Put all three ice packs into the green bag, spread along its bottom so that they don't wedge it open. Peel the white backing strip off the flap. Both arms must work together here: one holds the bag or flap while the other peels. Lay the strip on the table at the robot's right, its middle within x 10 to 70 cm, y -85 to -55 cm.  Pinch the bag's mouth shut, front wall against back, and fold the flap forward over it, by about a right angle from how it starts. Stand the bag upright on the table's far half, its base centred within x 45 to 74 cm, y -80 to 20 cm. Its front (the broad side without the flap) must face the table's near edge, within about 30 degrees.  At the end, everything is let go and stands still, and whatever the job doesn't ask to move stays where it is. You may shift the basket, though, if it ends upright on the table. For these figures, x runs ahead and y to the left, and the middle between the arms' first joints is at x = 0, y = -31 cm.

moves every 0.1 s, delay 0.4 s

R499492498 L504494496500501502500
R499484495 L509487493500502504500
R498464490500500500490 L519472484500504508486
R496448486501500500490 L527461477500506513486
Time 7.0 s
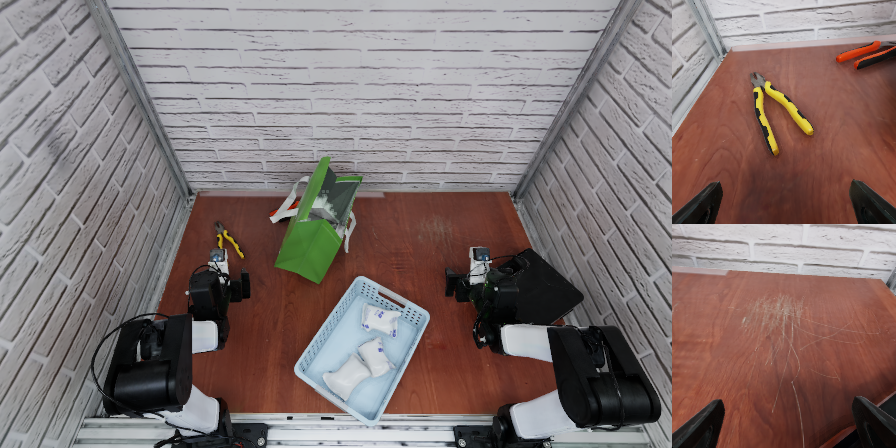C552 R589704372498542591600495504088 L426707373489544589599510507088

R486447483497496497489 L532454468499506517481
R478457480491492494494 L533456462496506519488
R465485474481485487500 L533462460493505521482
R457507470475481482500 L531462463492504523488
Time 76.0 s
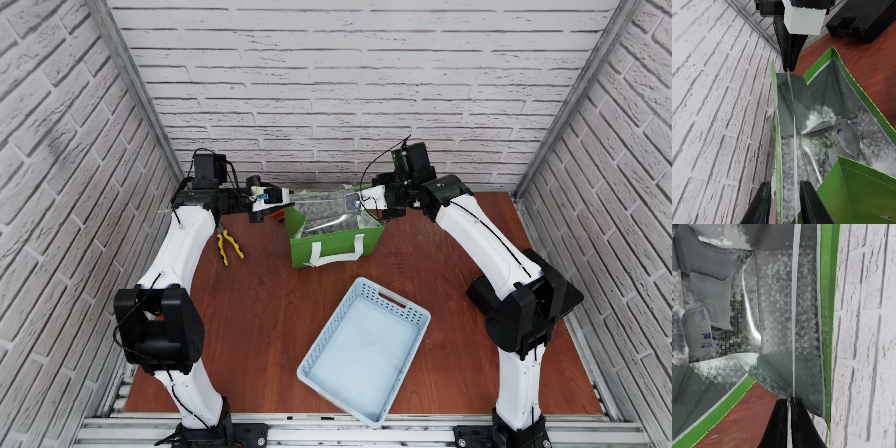C552 R522659398454567559487430570001 L475652390585535538508563423014

R500501499 L499507501497498501500
L500507500498499501500
L499507500498499501500
L499507500498499501499
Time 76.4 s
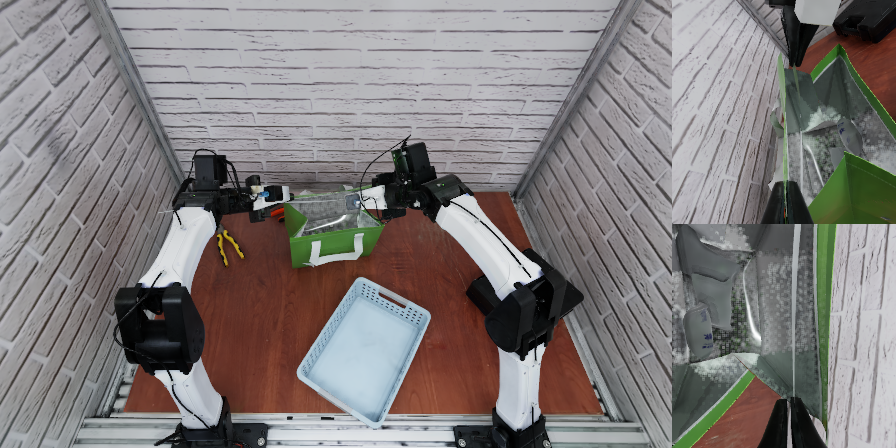C552 R522659398453567558487430570001 L475652391585534540511563423001

L499507500497499501499
R508497498 L499507499497499501499
R516493497 L499507499497499501499
R529488498 L499506499497499501499
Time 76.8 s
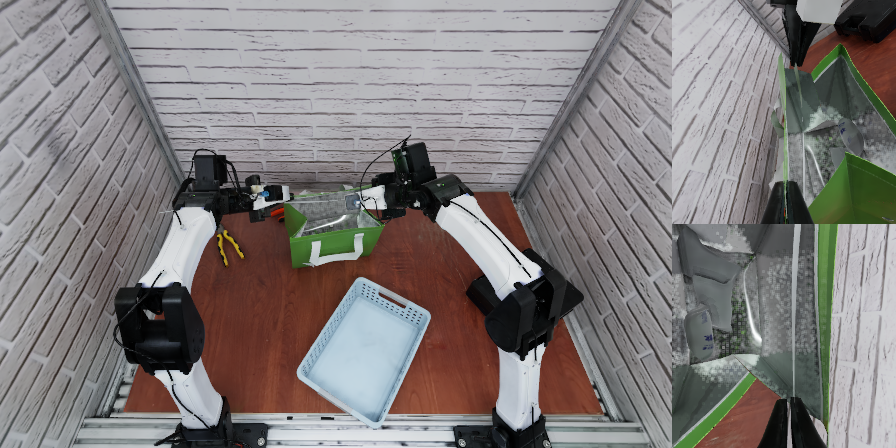C552 R521659398453567558487430570001 L475652391585534540511563423001

R542483500 L499506499
R557482505 L499505500
R564484506499500500499 L499505500
R569489506498500500499 L499505500
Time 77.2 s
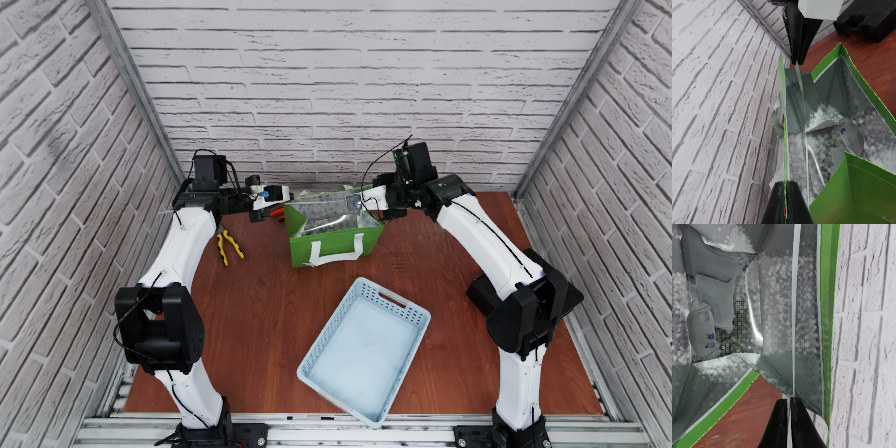C552 R524658397453567557486430570001 L475652391585534540511563423001

R571489505497501500499 L499505500
R573495505496502500499 L499505500
R575499506495504500499 L499505500
R571518508492504500499 L499504500
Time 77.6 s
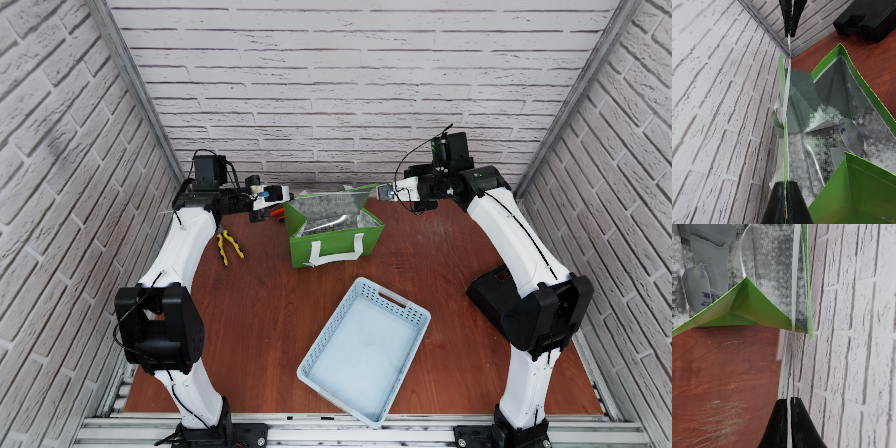C552 R546654400456568558489431572001 L475652391585534540511563423001

R564538510489503499499 L499504501
R554558513488501500499 L499504500
R549567516489501500499 L499504500
R544573519492500500499 L501508494503499502499
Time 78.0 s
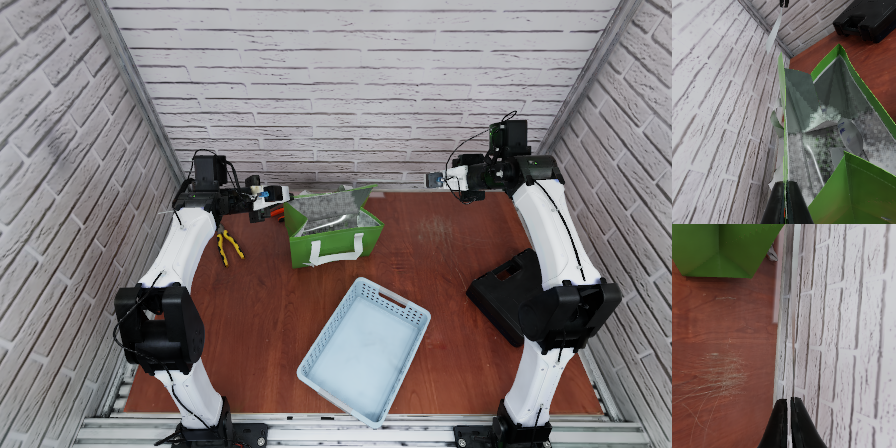C552 R573648403461568562495431572001 L475652391585534540511563423001

R541579523494500500499 L503511488507499503499
R540582526496500501499 L504514484507499503499
R541582528497501501499 L503514486507499503499
R540579528498501500499 L503513489503499502499
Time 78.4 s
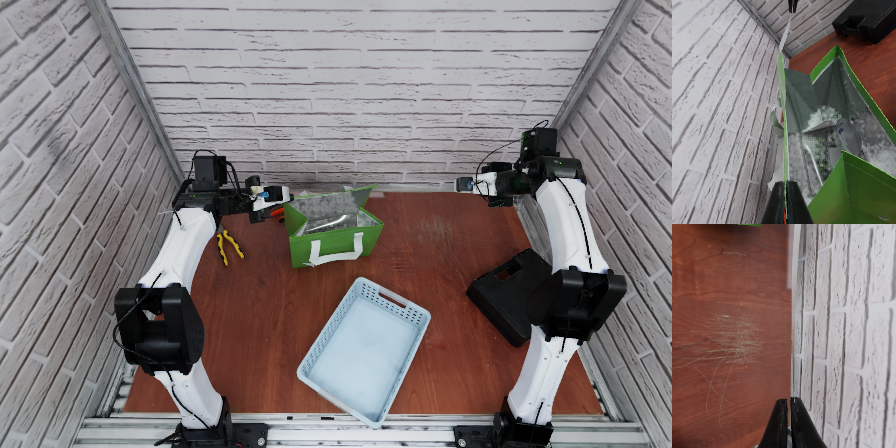C552 R592664406464574556498439579001 L475653390585534540511563423001

R539576527498501500499 L503513490499499501499
R528568522 L503514490495499500499
R518557520 L503516487492499499499
R510544519 L503514489491499499499
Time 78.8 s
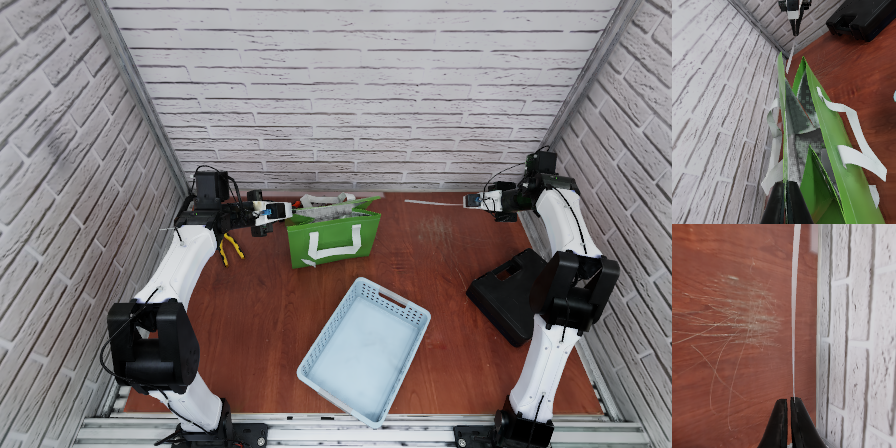C552 R606688413466577553501443582001 L477657383585533542510567426001

R505538519 L503513492491499499499
R505540518 L502513495491499499514
R505543516 L502513495491499499505
R504534511 L502509496492499499509
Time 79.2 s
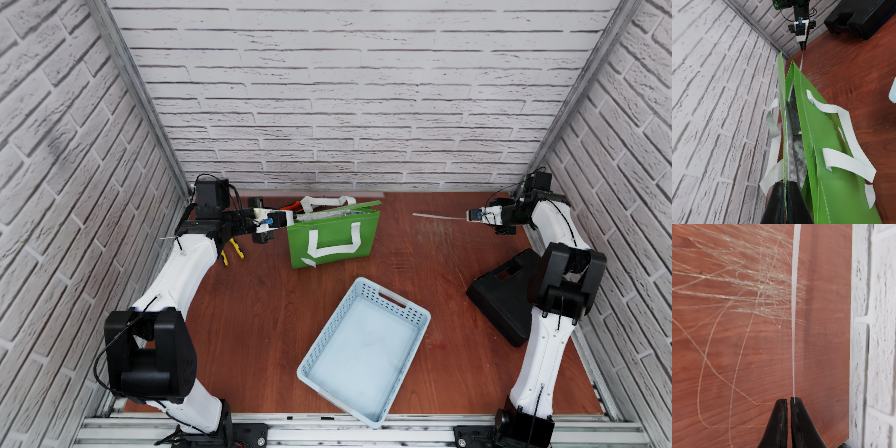C552 R613708417466579551502446584001 L477658380585532542510568428001

R503523507 L503498497496501498500
R502512504500500501521 L502498496496501498500
R502507504501500501521 L502493495498502497500
R501508503500500501515 L497482490497501498500
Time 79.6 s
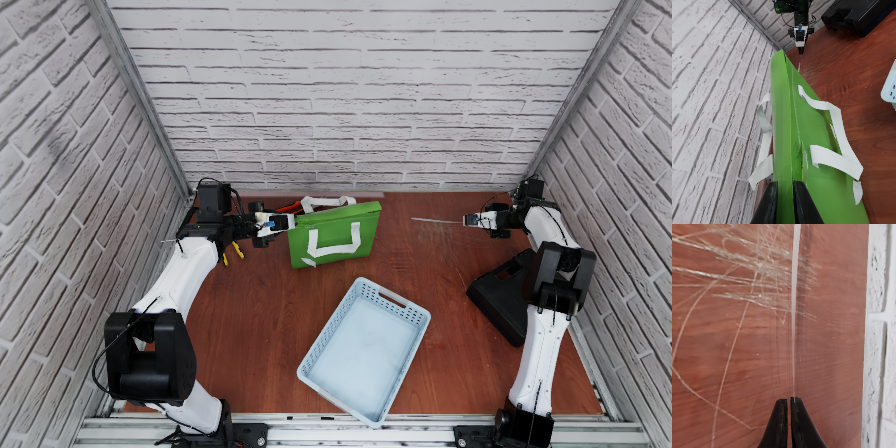C552 R614718421466578552501445583001 L477660380583535543511565425010

R501509502 L493472484495499499500
R505499494 L496461489487495503518
R508489487 L498452498481490507517
R511478481 L514454512484491507514
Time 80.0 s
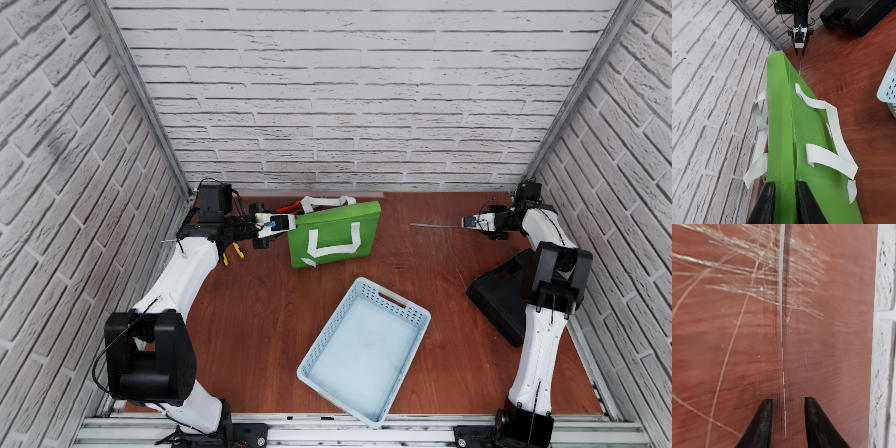C552 R615718423466578553501443582021 L477662379583538541511561421014

R511468477 L531467518488493504506
R505457478 L542484517489495502508
R499451482 L542485521492494500505
R494453483 L536475525497494499506
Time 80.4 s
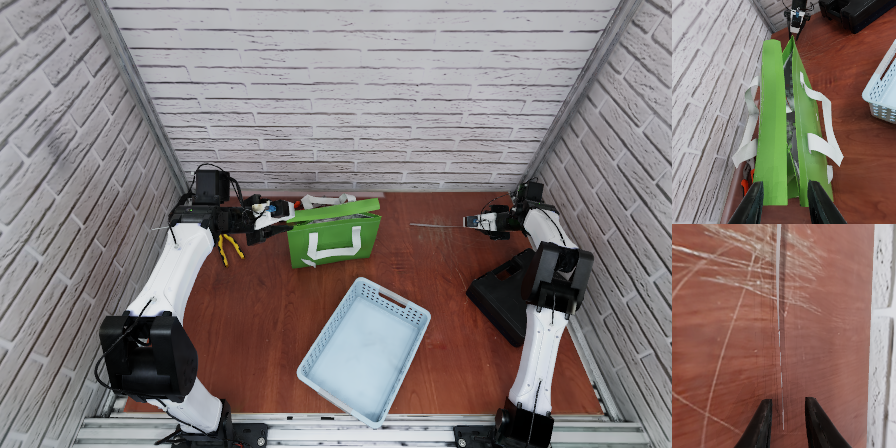C552 R618718420466578553502445583021 L476654381573556540515544411034

R492458483 L533467525501495497500
R494469486 L527464520504497495500
R495476490 L523466514505499494500
R497480494 L516467509507500493500
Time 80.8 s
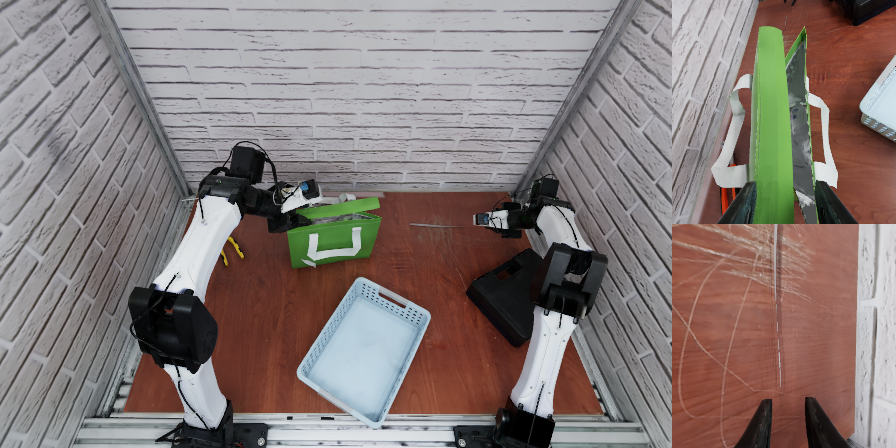C552 R620708417466577554502444583021 L487660385565569532517528406042

R497481495 L513466507509502492500
R498481496 L512464506511503491500
R498481497 L513462507512504490500
R498482498 L514461508513505490500
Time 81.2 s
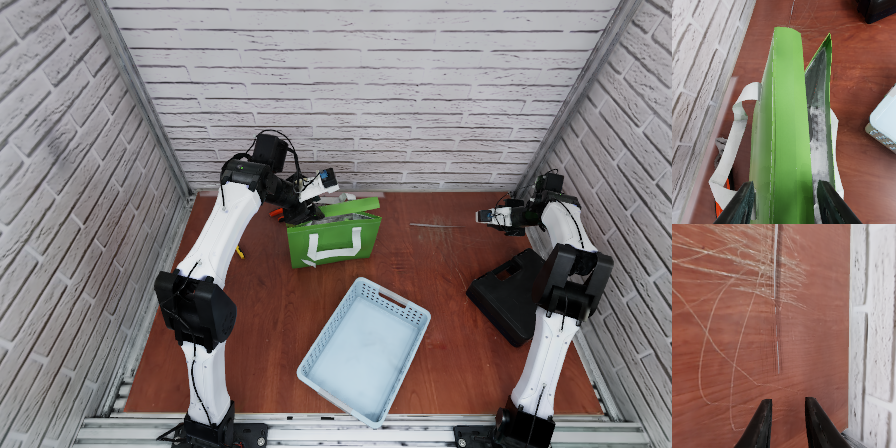C552 R619705415465578551502446584021 L492660389559574531522523405043

R499487499 L514461509514505490500
R499494499 L514465508513505490500
L513474505510505491500
R499504500 L510479502507504493500
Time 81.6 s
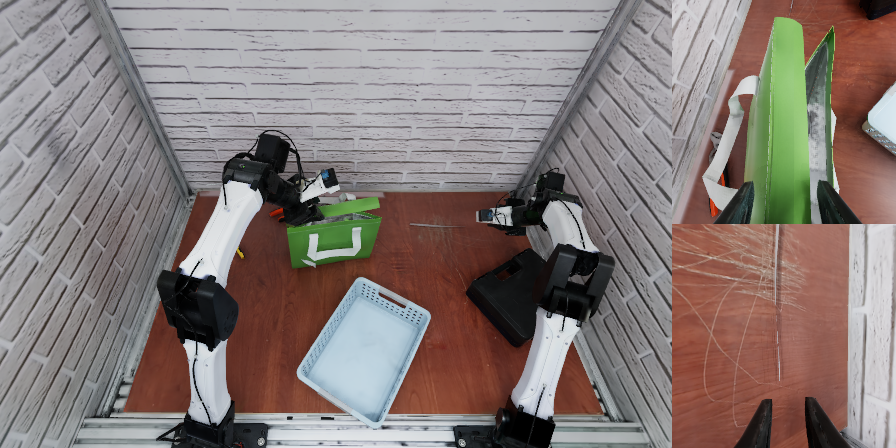C552 R618701414465578552502445583021 L491659389559574532523523405043

R499504500 L507483500506503495500
R499504500 L504486499504502497500
R500503500 L501490499503501499500
R500503500 L499492498
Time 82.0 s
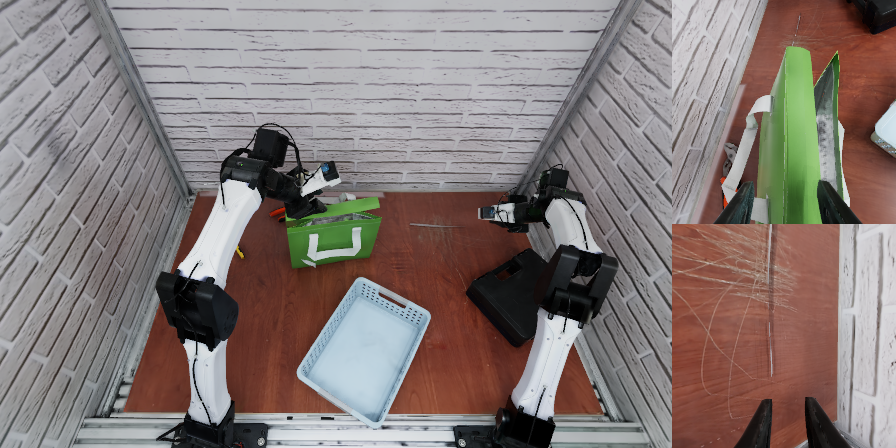C552 R618699414466578553501444583021 L494654391564568535522527406043

R500503500 L499495498
R499503500 L499497498
R500503500
R500503500 L499502499
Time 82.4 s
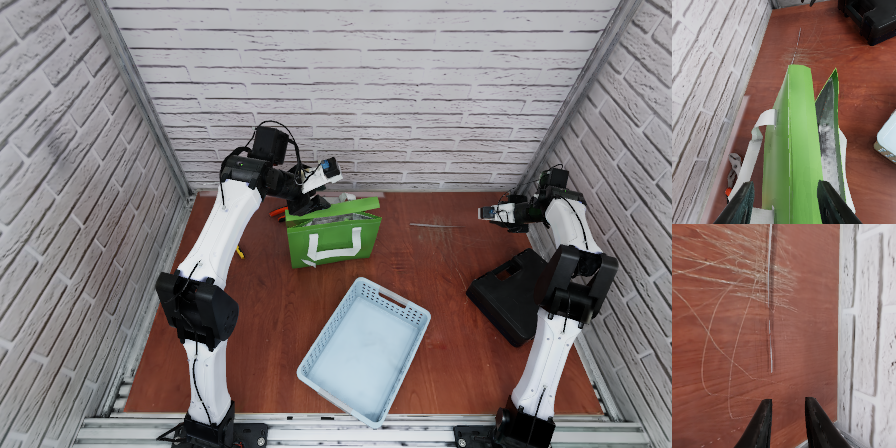C552 R618699414466578553501444583021 L495652391566566536521529407043

R500503500 L498503500
R500503500 L498503500
R500503500 L498503500
R500503500 L499503500
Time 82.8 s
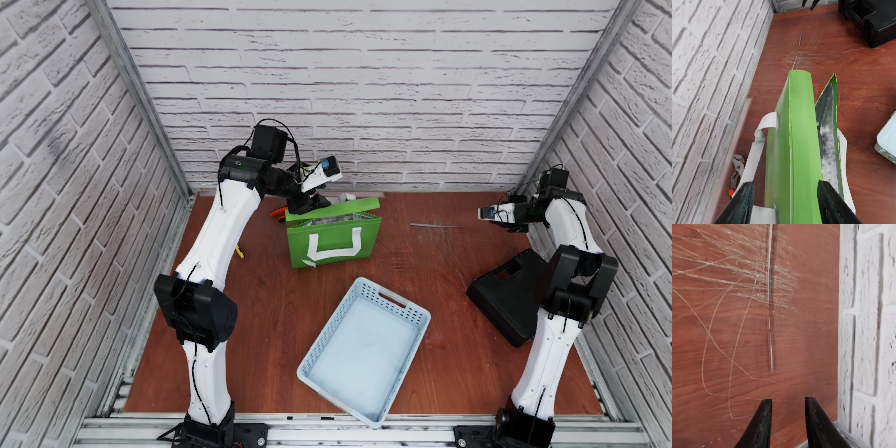C552 R618699414466578553501444583021 L495651391566565536521530407043

R500503500 L499502500
R500503500 L499502501
R500503500 L499502501
R500502500 L499502501
R500503500 L499502501
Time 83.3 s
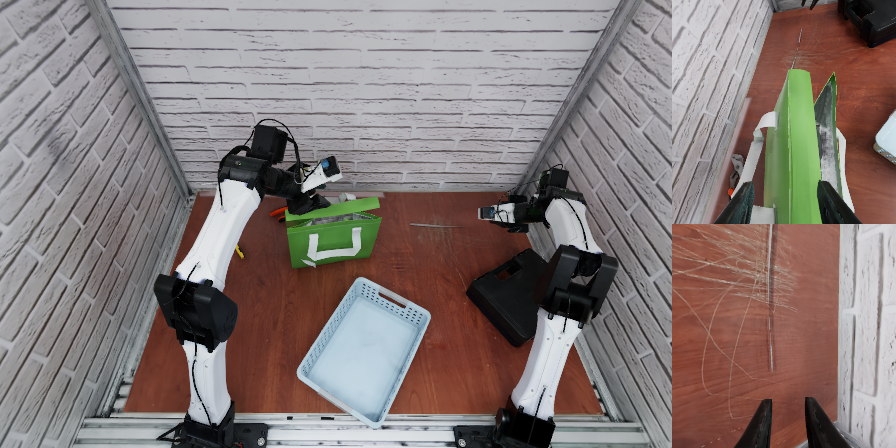C552 R618699414466578553501444583021 L495651390566566536521529407044

R500502500 L499502501
R495495496498503506500 L500502501
R490488493495506511500
R477474484490512523490
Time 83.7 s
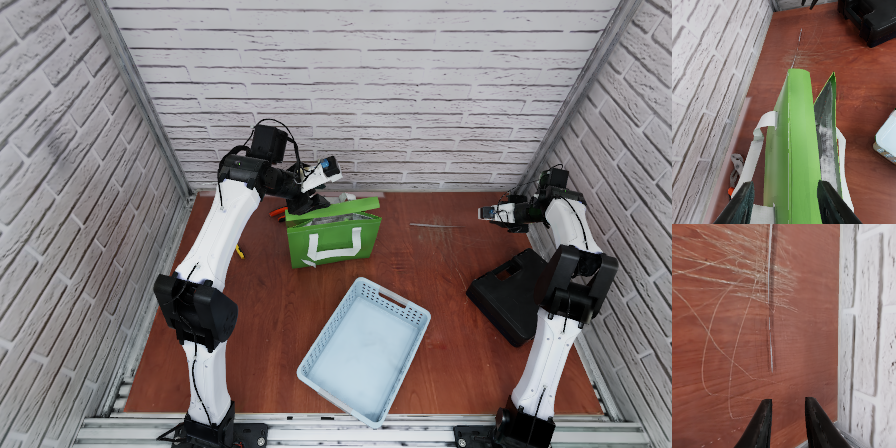C552 R618699414466578553501444583021 L495651390566566536521530407044

R465461475487517533490
R448450463483523544492
R435443455482527551500
R425443454481530555500
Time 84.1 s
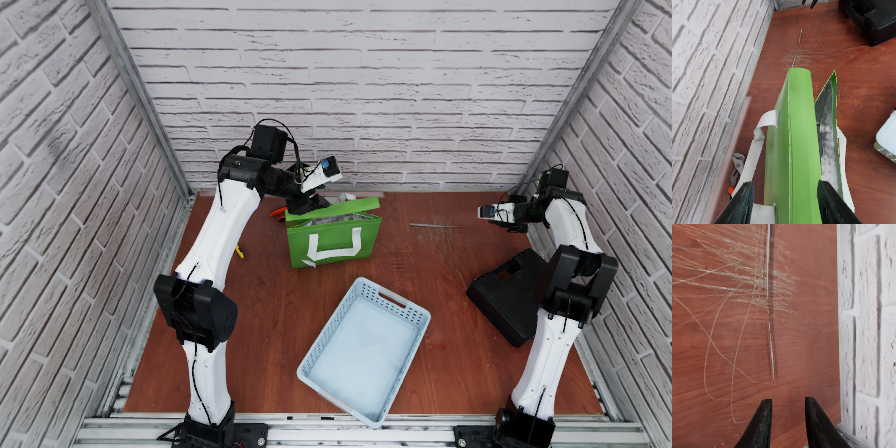C552 R615698412460576551513450586014 L495651390566566536522530407044

R421446458482531557500
R422450464482531558500
R426450469483532559500
R426452476484532559490
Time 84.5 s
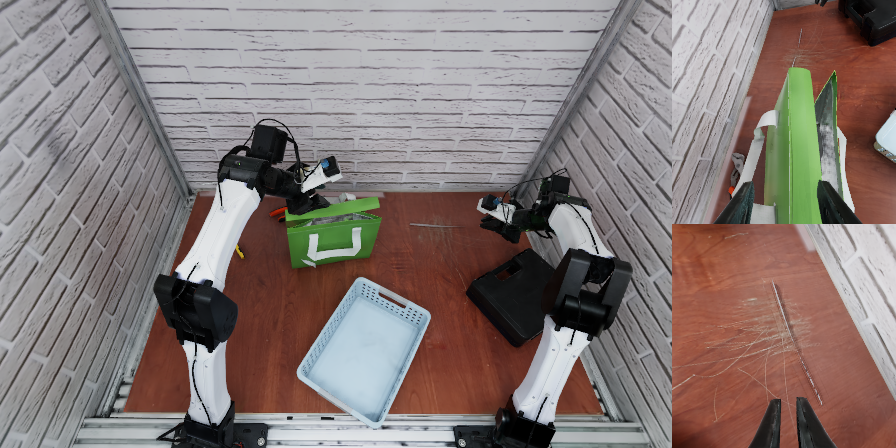C552 R600689398443566549549479585009 L495651390566566536522530407044

R420454477483532561490
R411458482482532564500
R406460486482533567500
R403463492482535570500
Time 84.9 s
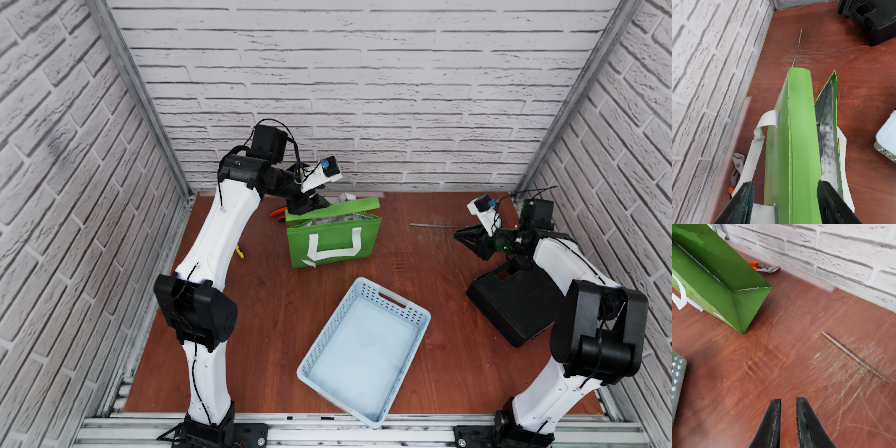C552 R574683383430544557571530564000 L495651390566566536522530407044

R403462495482538572500
R409460501484539573500
R419462507484539571500
R451464524490534556500
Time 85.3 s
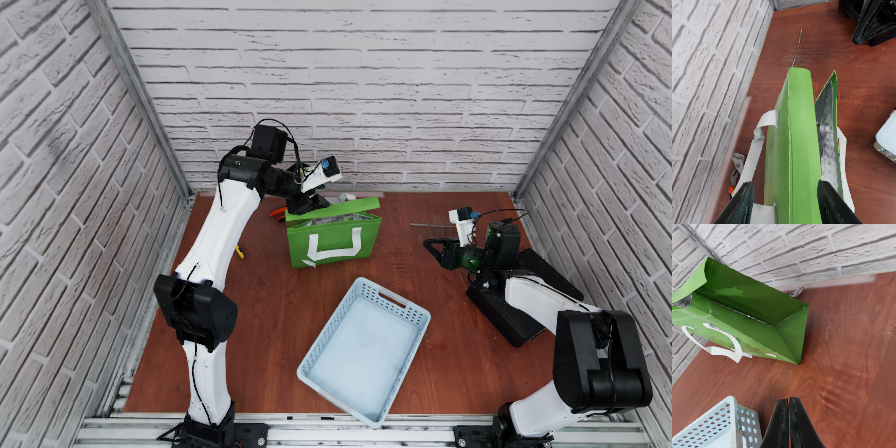C552 R551684377428531562564564543000 L495651390566566536522530407044

R482460543497529540500
R505453551505524527500
R507461539506516518500
R506476526505510510500
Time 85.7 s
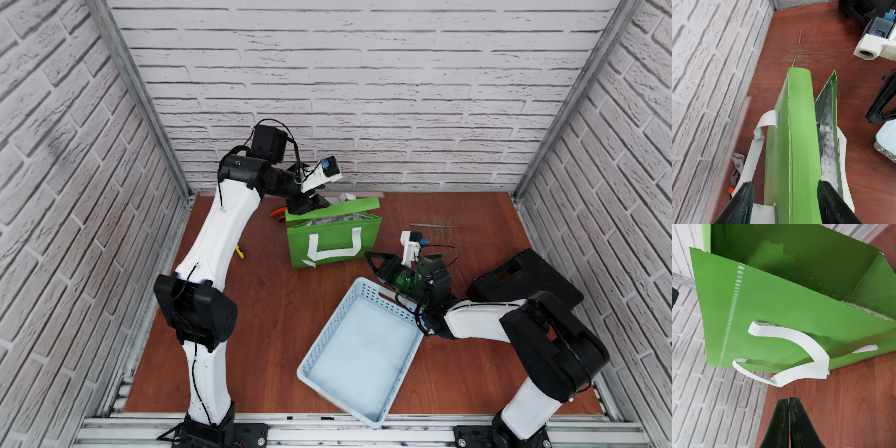C552 R513685373435511575527596509000 L495651390566566536522530407044

R504485523504508506500
R501487523504506505500
R501486523504506504500
R503486518503505504500
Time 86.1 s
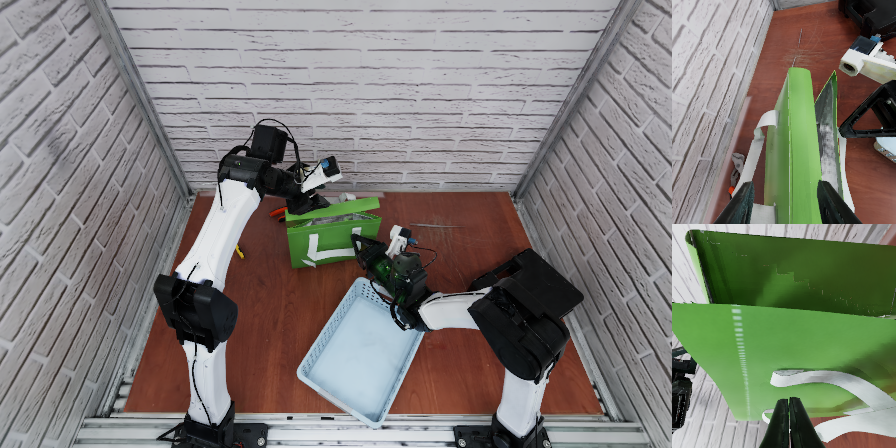C552 R512678383444500583513599509000 L495651390566566536522530407044

R506487513503505503500
R507488510503505503500
R507488509503505503500
R507488509503505503500
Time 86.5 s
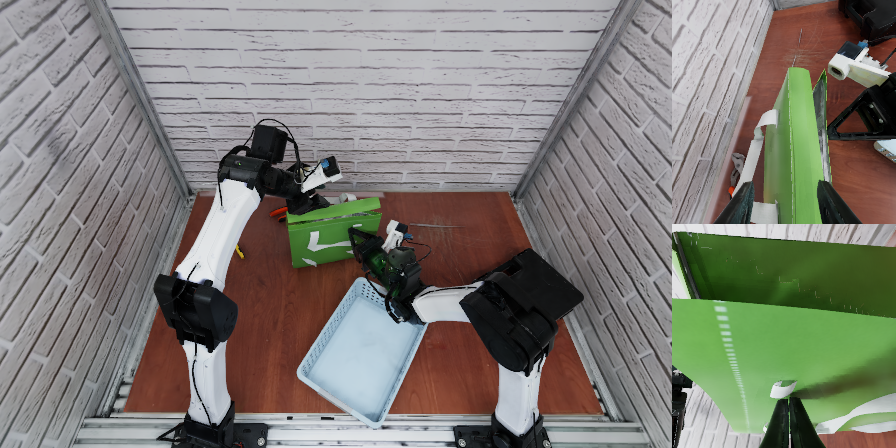C552 R510678387445499583512599509000 L495651391566566536521530407044

R507488509503505503500
R506489508503505503500
R505491506503504502500
R504494503502502502500
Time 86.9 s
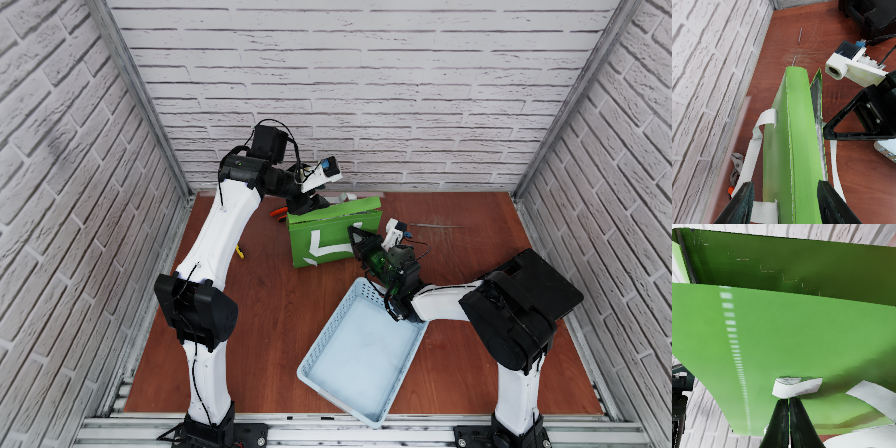C552 R510677387445499583512599509000 L495651391566566536521530407044

R502495501
R501496501
R500497500
hold
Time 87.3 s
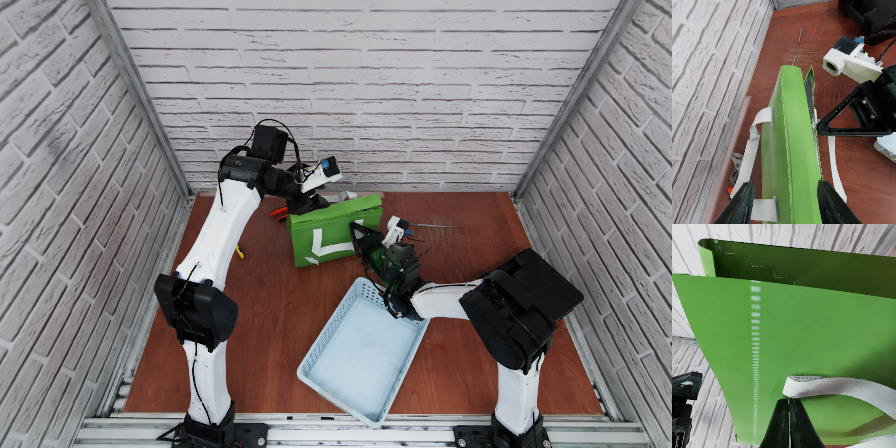C552 R512675389448497585511599510000 L495651391566566536521530407044

hold
hold
hold
hold
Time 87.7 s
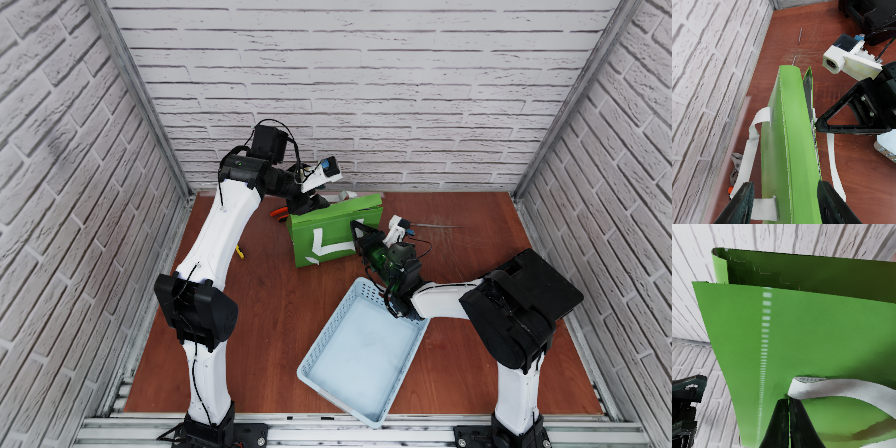C552 R512675390449496586510599511000 L495651391566566536521530407044

L506509501500499499510
L512518502500498499510
L516526502500497500513
L516520502502495499509
L510510504505495498505
L503506505507495498500
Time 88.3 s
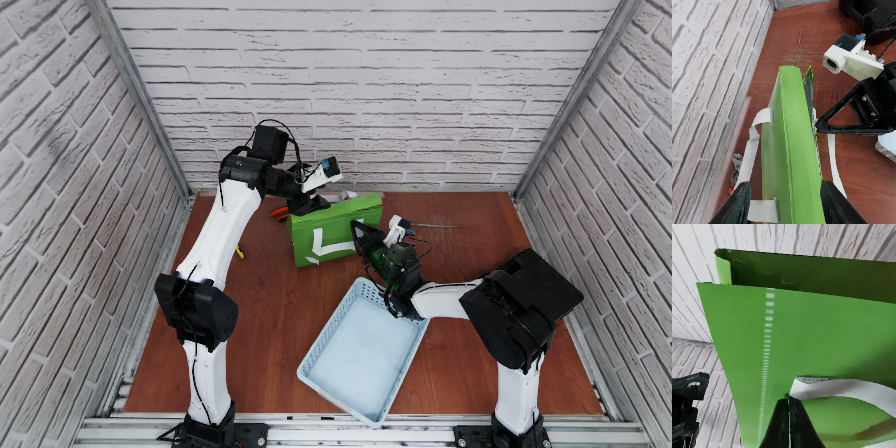C552 R512675390449495586510599511000 L497655391566567535521528406053

L499502505507496497500
L498503503506497497500
R499501502 L499500498504497498500
R499501504 L499500493502497499500
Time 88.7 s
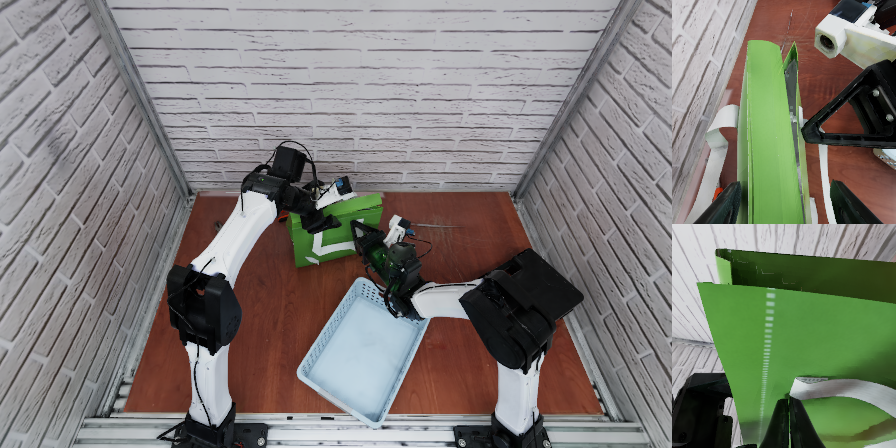C552 R512675390449495586510599511000 L502669391564569533521525406061

R498501506 L499502490
R498502506 L499504488
R497502506 L499504488
R497503506 L499505486
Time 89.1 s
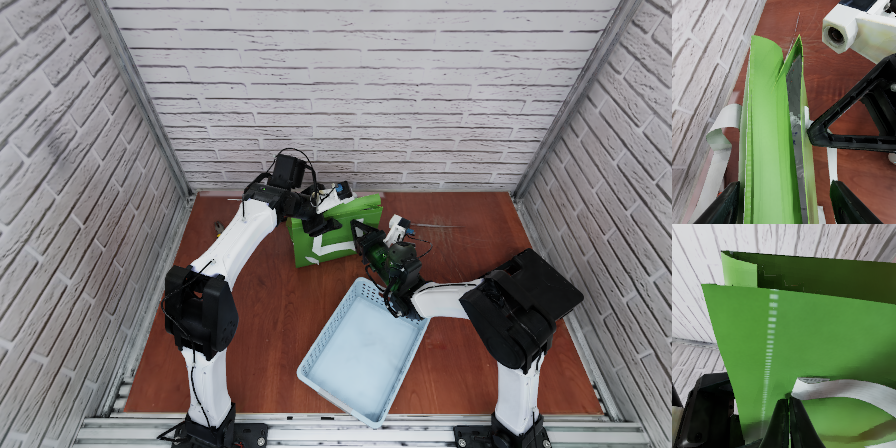C552 R512674390449495586509599512000 L502670391565566538523530408061

R498503505 L500506484497498500500
R498504503 L500507482497499500500
R498504501 L500507482496499500500
R499504501 L500507483494499500500
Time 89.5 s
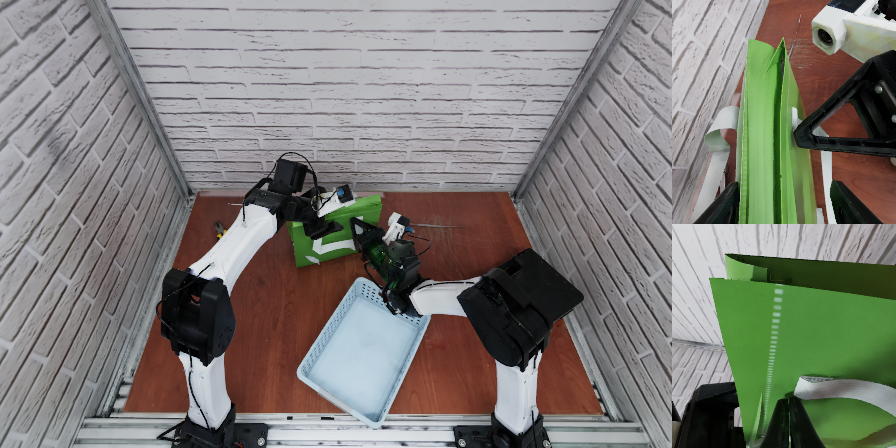C552 R512674392449494586509599512000 L503670391565565540524532408061

R499504501 L500506483493500500500
R499504501 L500506483493500500500
R499504501 L500506483493500500500
R499504500 L500506483493500500500
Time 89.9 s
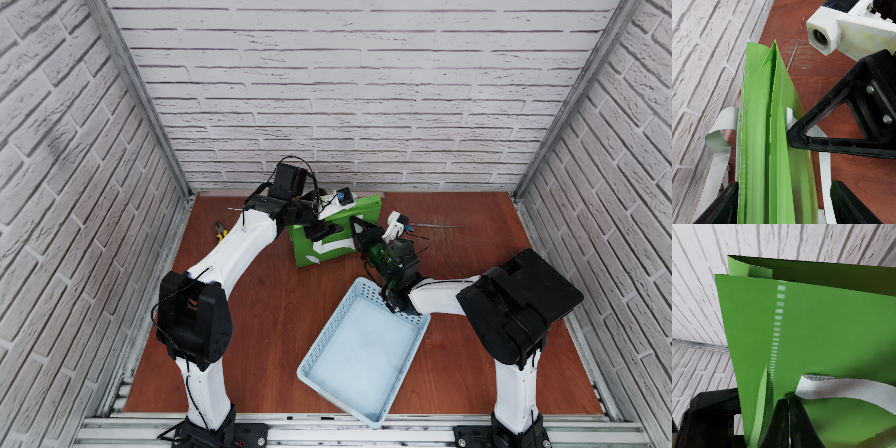C552 R511674393449494586509599512000 L503670390565563543525535410061

R499504500 L500506485494500500500
R499504500 L500505487494500500500
R499503500 L500506490495501501500
R499502500 L499506494496501501500
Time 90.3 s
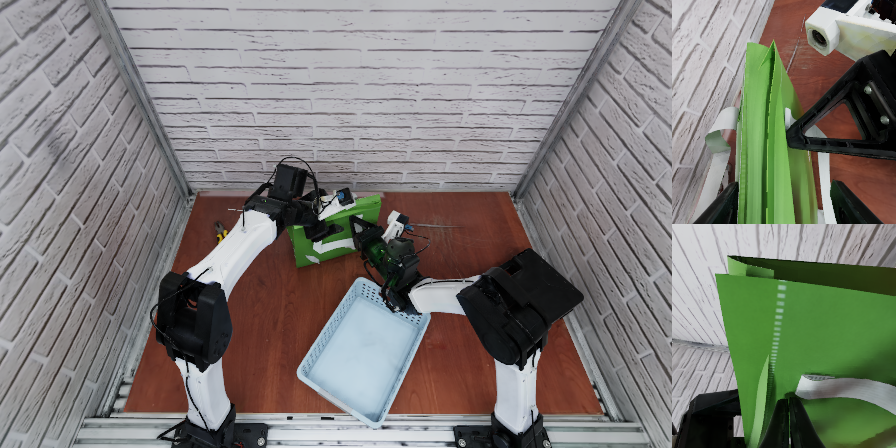C552 R511674393449494586509599512000 L503671390565563543525535410062

L499506496497501501500
L499505497
L499505497
L499505497
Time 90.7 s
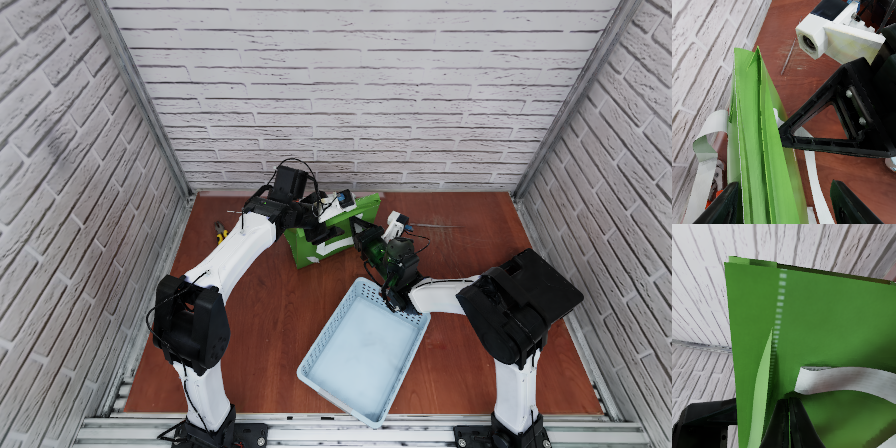C552 R511674393449495586510599511000 L503670387565564541526533409062

L499505497
L499505497
L499505498
L498505499
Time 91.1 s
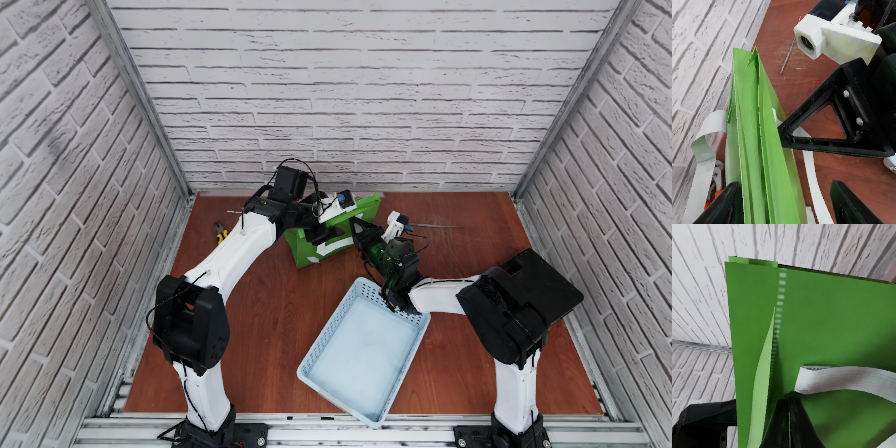C552 R511674393449495586510599511000 L503670387565564541525532409062

L498505499
L498504500
L498504501
L498504501
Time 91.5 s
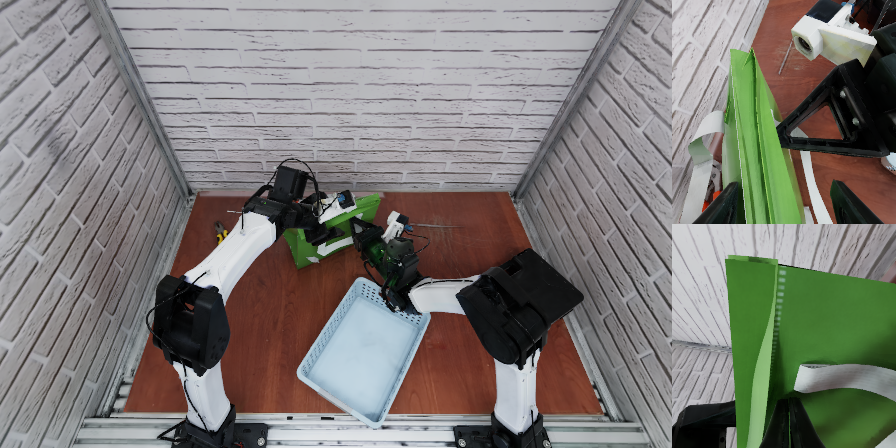C552 R511675393449496586510599511000 L503670386565564540525532408062

L498504501
L498504501
L498504501
L499504501
